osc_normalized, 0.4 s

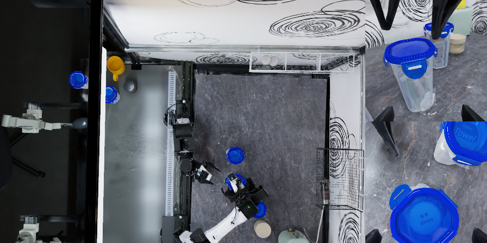R 273 -12 182, -12 33 -93, 84 53 8, 93. L 167 17 117, 89 -45 -11, -45 -89 -7, 73. Camera 23 256 2016, -1 2 -100, 100 2 -1

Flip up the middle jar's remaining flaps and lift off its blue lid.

[0.004, 0.012, -0.011, -0.017, 0.020, 0.005, -1.00, 0.000, 0.000, 0.000, 0.000, 0.000, 0.000, -0.53]
